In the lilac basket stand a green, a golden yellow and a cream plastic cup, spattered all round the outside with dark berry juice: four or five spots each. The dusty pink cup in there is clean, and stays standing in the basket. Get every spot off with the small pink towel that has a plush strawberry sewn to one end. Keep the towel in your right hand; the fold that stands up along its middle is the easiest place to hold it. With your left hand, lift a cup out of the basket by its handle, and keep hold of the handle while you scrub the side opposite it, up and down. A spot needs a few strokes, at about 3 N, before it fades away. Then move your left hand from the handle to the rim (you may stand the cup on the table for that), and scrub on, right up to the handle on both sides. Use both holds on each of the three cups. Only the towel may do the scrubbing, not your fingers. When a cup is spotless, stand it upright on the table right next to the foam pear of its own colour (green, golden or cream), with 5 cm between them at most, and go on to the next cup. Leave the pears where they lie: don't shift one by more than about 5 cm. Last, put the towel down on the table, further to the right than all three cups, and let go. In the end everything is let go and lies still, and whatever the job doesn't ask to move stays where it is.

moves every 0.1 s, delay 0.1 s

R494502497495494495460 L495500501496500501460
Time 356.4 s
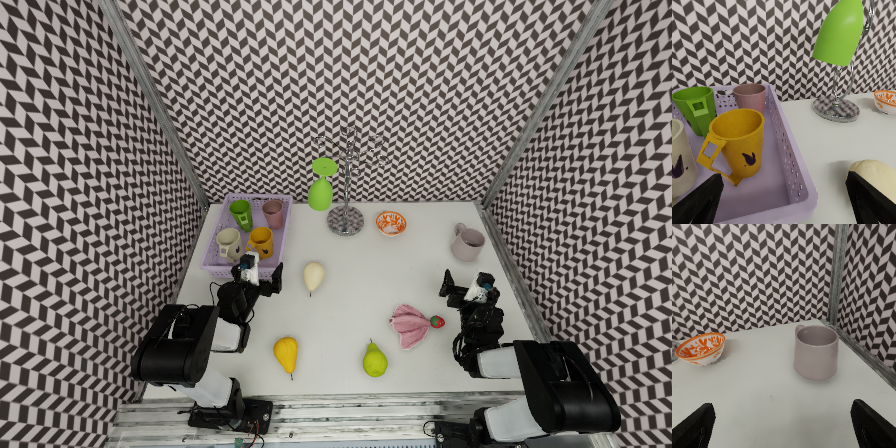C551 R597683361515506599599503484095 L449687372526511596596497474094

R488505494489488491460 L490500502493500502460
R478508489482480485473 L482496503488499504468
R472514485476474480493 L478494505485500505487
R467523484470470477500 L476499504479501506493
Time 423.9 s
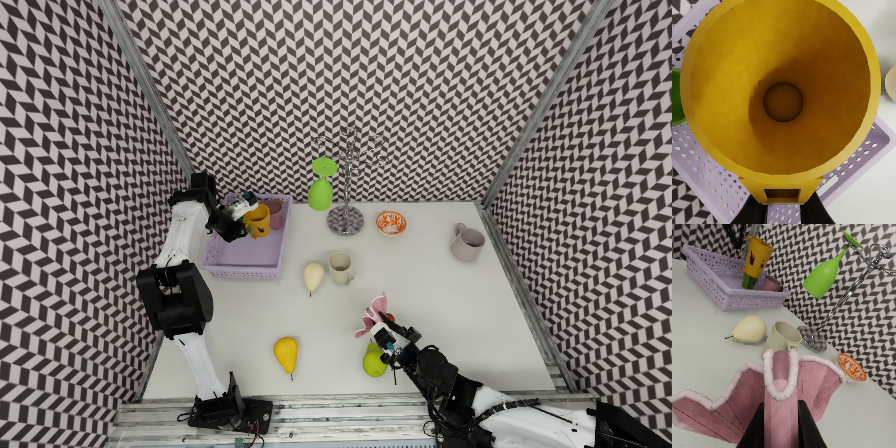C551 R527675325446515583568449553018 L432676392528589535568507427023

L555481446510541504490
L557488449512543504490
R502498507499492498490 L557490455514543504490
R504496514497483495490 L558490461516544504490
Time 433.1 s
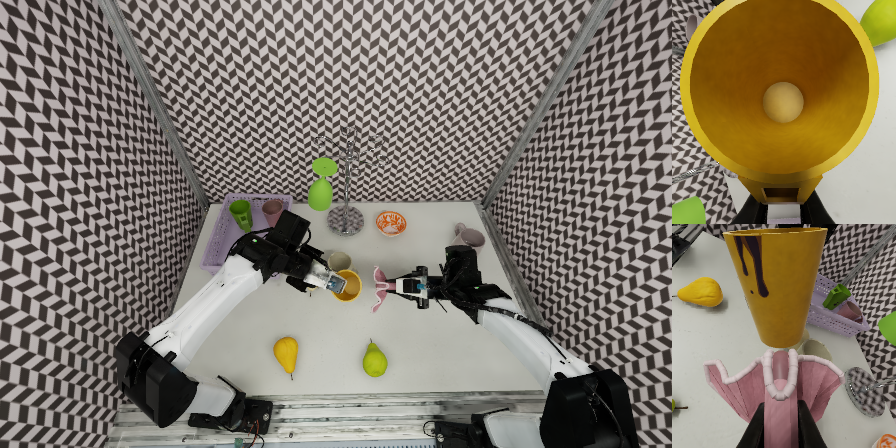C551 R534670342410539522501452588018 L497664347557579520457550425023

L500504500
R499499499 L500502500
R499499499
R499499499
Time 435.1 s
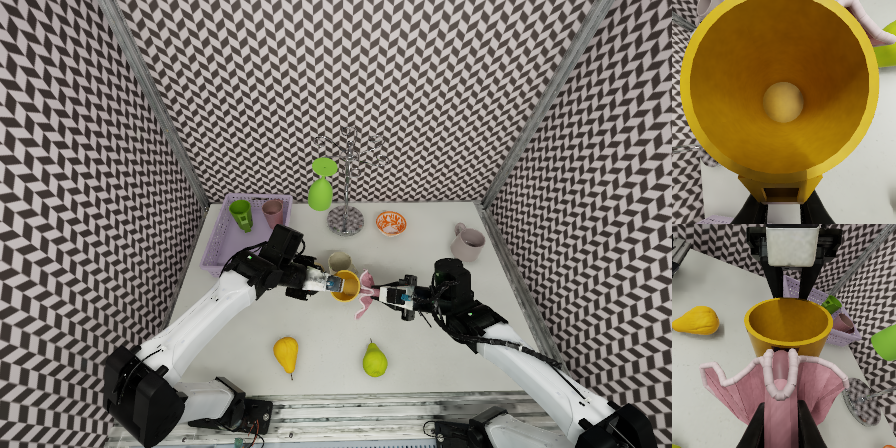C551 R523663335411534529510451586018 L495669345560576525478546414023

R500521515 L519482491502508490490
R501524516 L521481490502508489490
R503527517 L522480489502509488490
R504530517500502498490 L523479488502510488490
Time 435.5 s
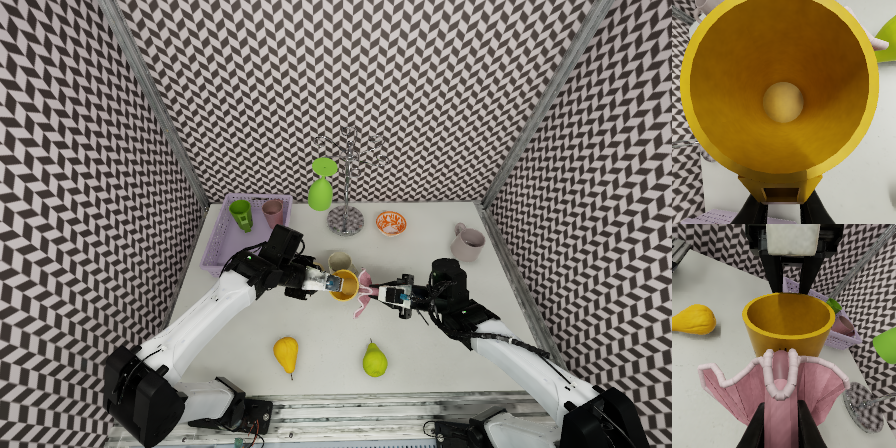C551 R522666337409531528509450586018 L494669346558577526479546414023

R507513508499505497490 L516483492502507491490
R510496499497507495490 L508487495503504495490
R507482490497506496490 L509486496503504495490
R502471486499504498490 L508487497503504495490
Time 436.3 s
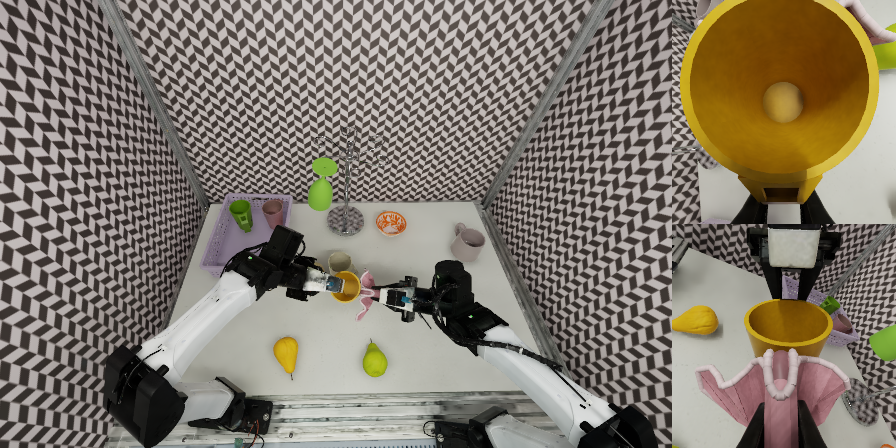C551 R523663334411534530510450586018 L496669344561575524478545414023

R498514513 L516482494504507492490
R499518515 L517481493504507491490
R500521515 L519480491503508490490
R501523514 L520480491503509490490
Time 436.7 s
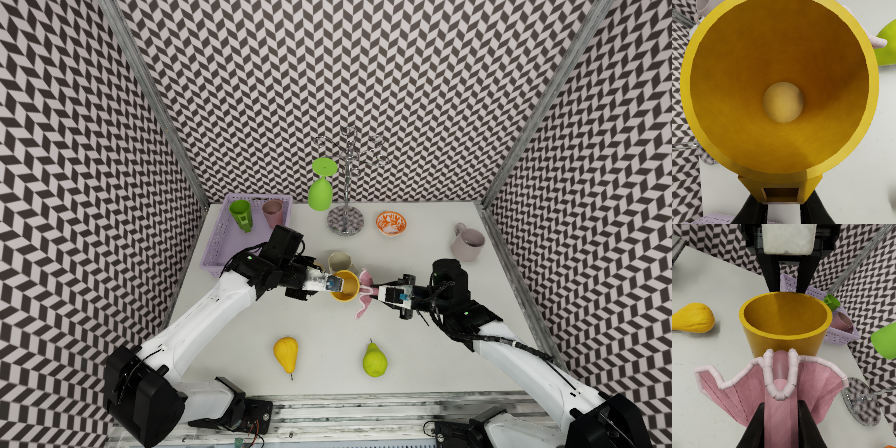C551 R523666337411533530511450586018 L495669345560576525478546414023

R501524513 L521479490503509489490
R503527514 L523478489503510488490
R506513505498503497490 L515482493503507492490
R508494495497505496490 L507487496503503495490
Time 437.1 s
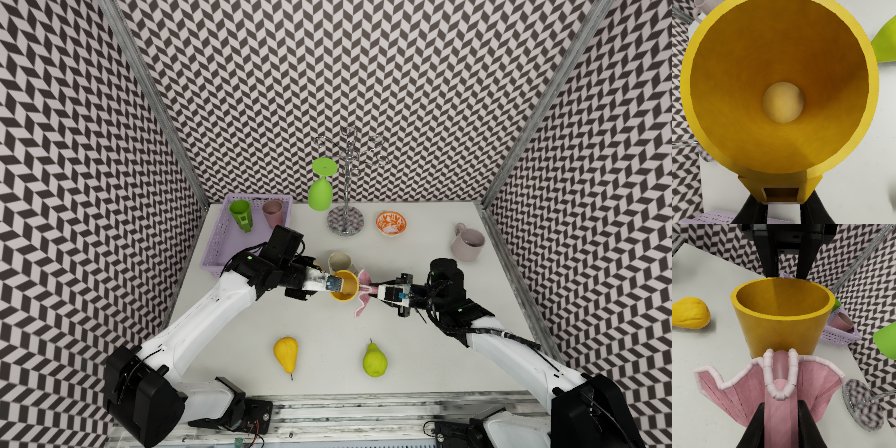C551 R523670340410532529510450586018 L494670345559577526478546414023

R505477487499504497490 L507487497503503495490
R501468485500503498490 L507487497503503496490
R496477493501501500490 L510486496503504495490
R494491502500501500490 L514483495504506493490
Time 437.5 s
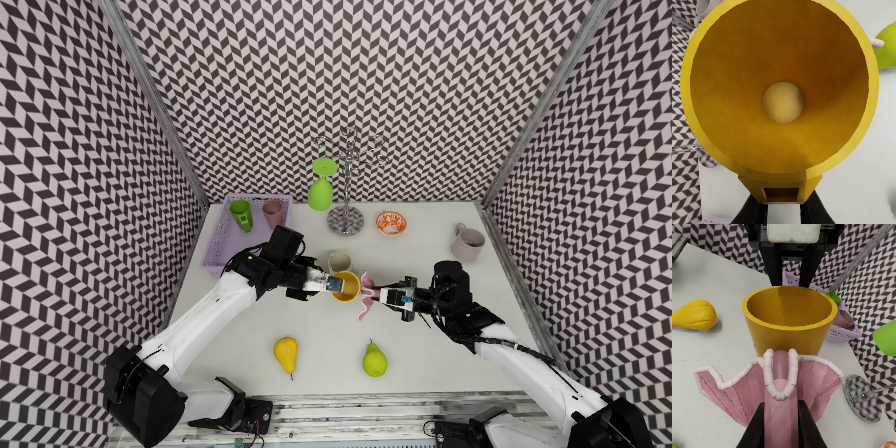C551 R524665335411534530510450586018 L496669344561575524478545414023

R496505508 L514483495504506493490
R497510511499501500490 L515482495504506492490
R498515513 L516482494504507492490
R499520514 L517481493503507491490
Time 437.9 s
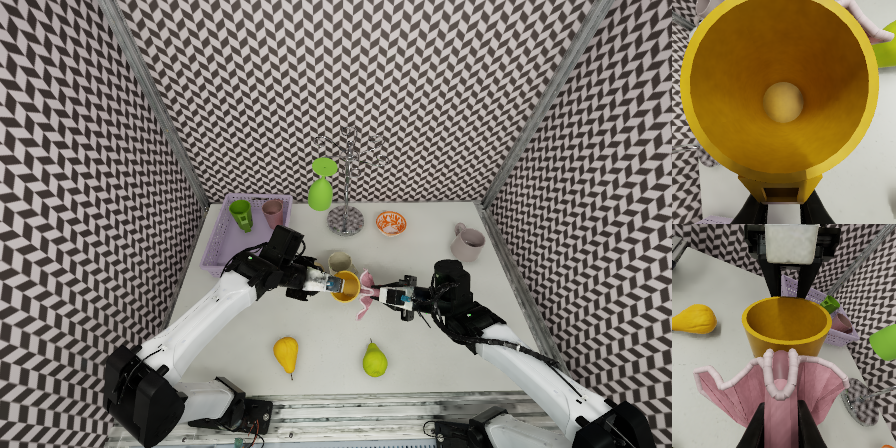C551 R523664336411533530510449586018 L495669345560576525478546414023

R500523514 L519480491503508490490
R501524513 L520479491503509489490
R501525513 L522478490503509488490
R503529514 L523477489503510487490
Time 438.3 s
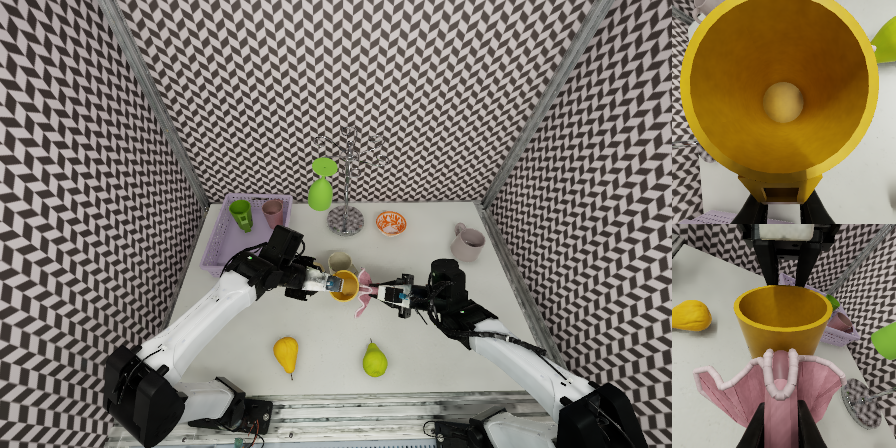C551 R523667339410532530510449586018 L494670345559577526478546414023

R514515505498503497490 L514483493503506492490
R524496494498504497490 L505488497503503496490
R528492487500509499490 L503492493499492491490
R528495483501514501490 L500497490496481486490
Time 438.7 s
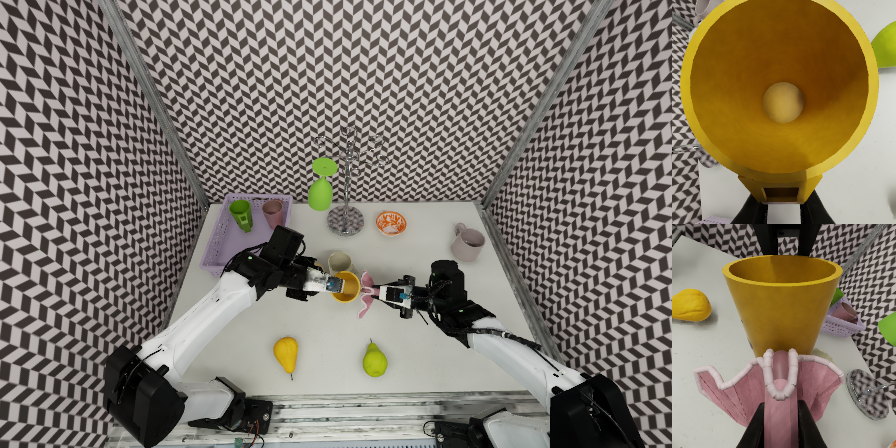C551 R526671339411534531512451586018 L495669345561575524479545413023

R519506484500517502490 L501499484492472481490
R514510491500520503490 L504496486491468479490
R508504501501516503490 L506489498496474483490
R505497507502511503490 L505486508500482488490
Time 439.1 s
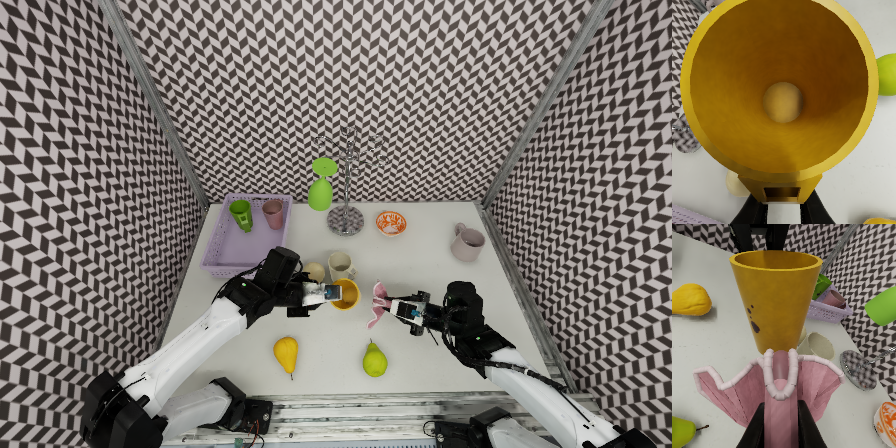C551 R532673332416533542523452584018 L495674337565570530503537407023

R505492513503508502490 L503485513503489493490
R503493510503506502490 L502487510504493495490
R503495508502504501490 L501490507504495497490
R502496506502503501490 L500490506504497498490
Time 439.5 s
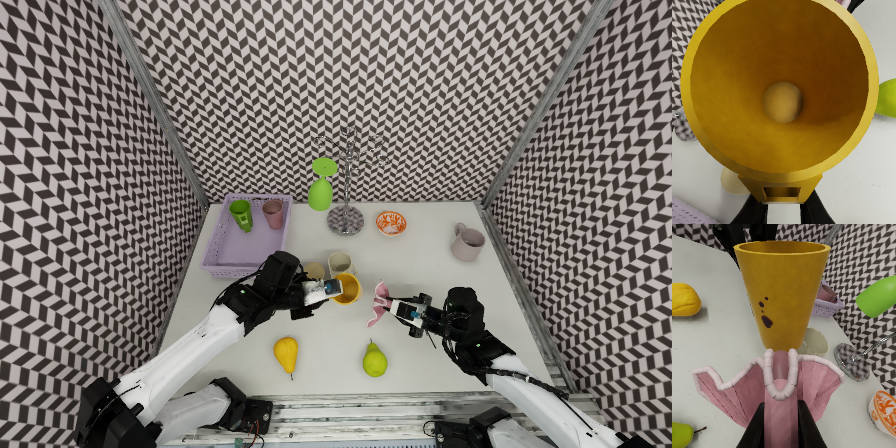C551 R533673333418532548529451582018 L496672338566567535516534407023

R501497505 L500492504504498498490
R501498504 L500493502503499499490
R501499502 L500495501
hold
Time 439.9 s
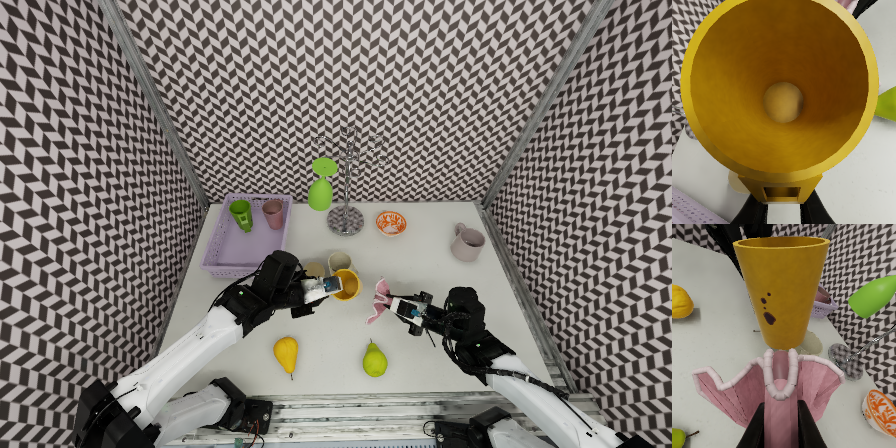C551 R533671334419530550531450581018 L496670339566564539519536409023

hold
hold
R493495498501503501490 L502502496497493495490
R486489495502506502490 L503504491493485491490
R480483491502510503490 L505505488490478487490
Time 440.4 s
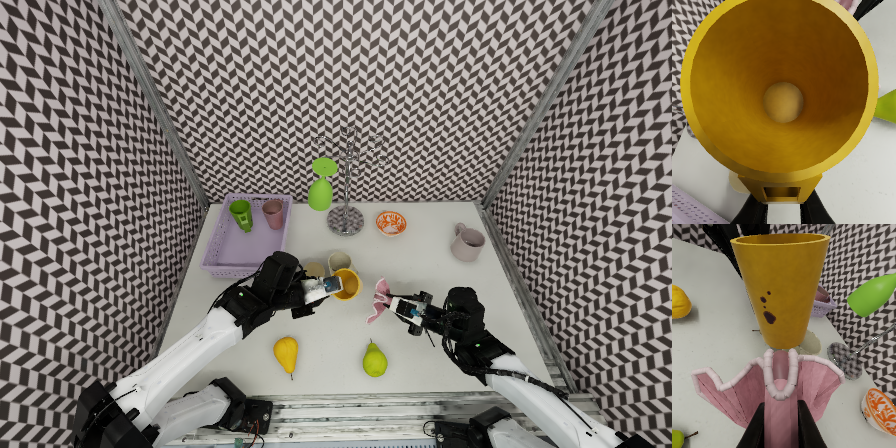C551 R532671334419531551532450581018 L496670338566564540522535409023

R482478490503514504490 L505503490488473485490
R487484500502513503490 L503500499491478488490
R490492511501511502490 L499499505494484492490
R492494517501507502490 L504498501496495495490
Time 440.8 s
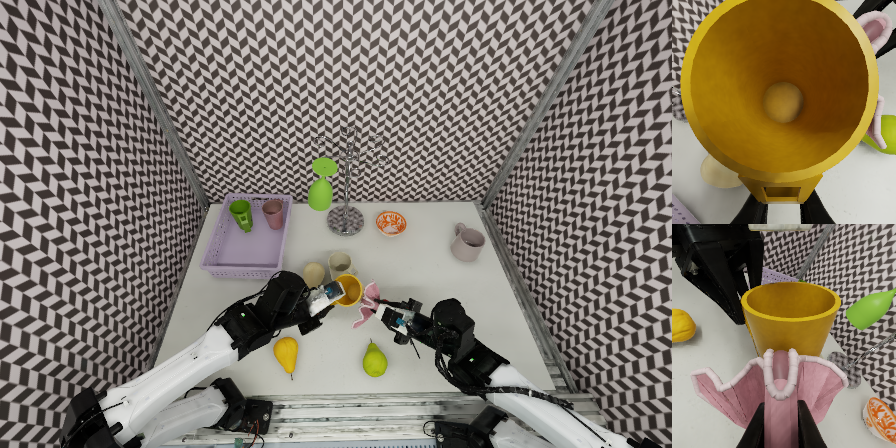C551 R524667329422528556538450578018 L498672333565560546541523412023

R488487516504503504490 L511499491497505496490
R490481512506500505490 L513500488498508497490
R492483511507499505490 L516499485498511496490
R495488512507499505490 L517499484498512496490
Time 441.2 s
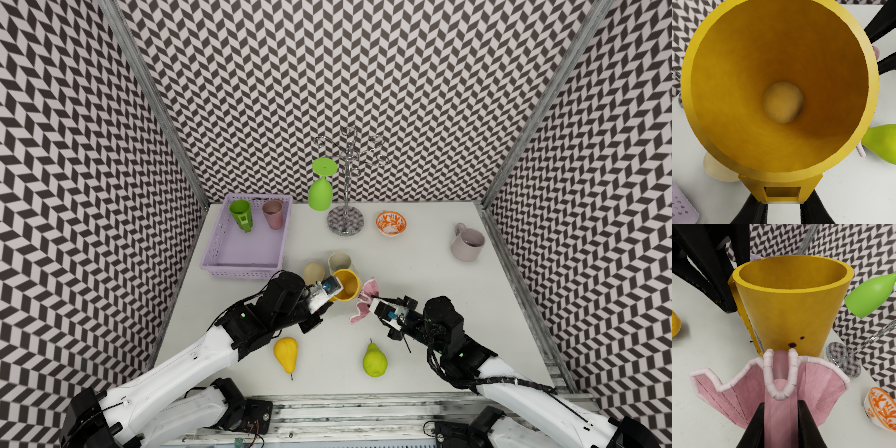C551 R523671333425530559541451577018 L497672335563560550548521415023

R497493513507499505490 L518498482497514495490
R498498512507498505490 L520498481497515495490
R500502512506499504490 L522498479497516495490
R501506512505499502490 L523497478497517494490
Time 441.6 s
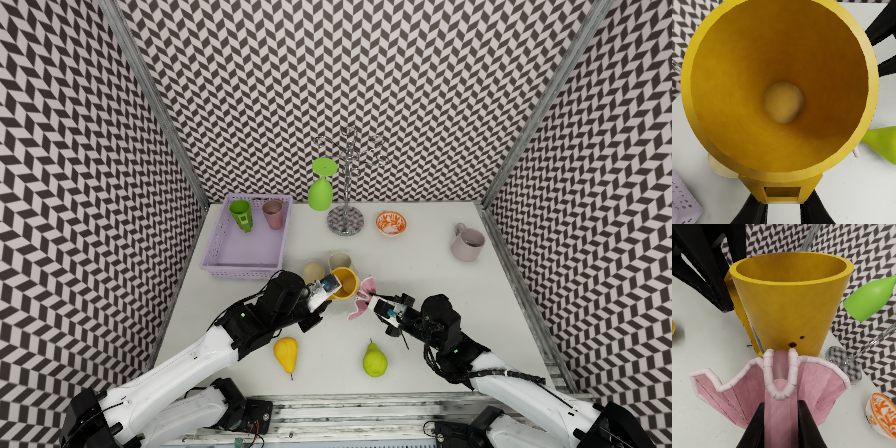C551 R522672336423527558541451577018 L496672336561560552551521416023

R503509513504500501490 L524496476497518494490
R504497502502502499490 L515497485498512496490
R505485491500503498490 L507497495500506498490
R502472484500503498490 L508497493500506498490
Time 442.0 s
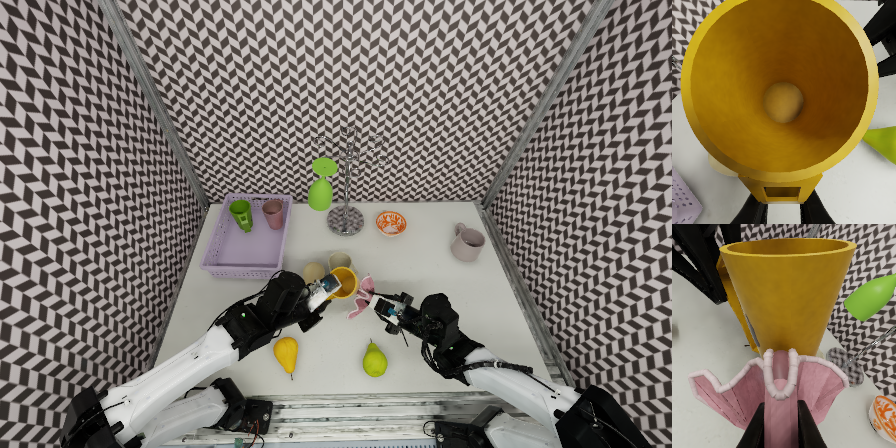C551 R523674338423525558542451576018 L496672336561560552551521416023

R497464483 L507498494501506498490
R493475492501500500490 L510498491500509498490
R493489501500500500490 L514498486500512498490
R494499505 L515501484499513498490
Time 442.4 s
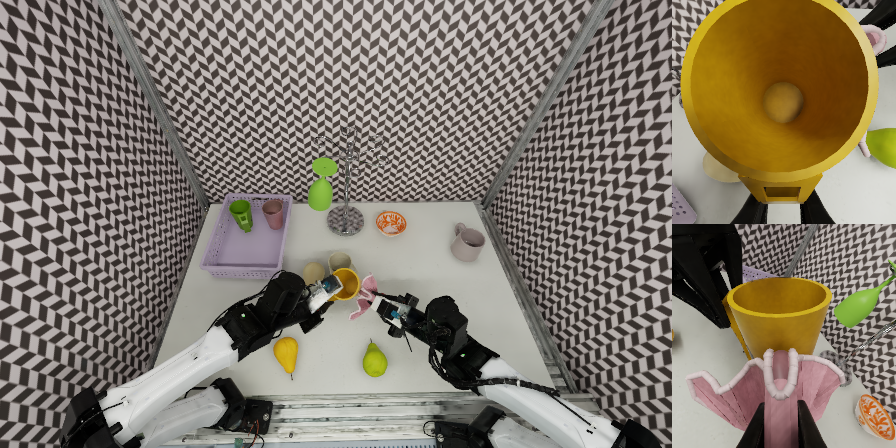C551 R523666334424524561543449574018 L498671335563559550549520415023

R495502507502499501490 L516500483498514498490
R497505509 L518499482498515497490
R499507510503499502490 L520497481498516495490
R500512510502498501490 L522495480498517494490
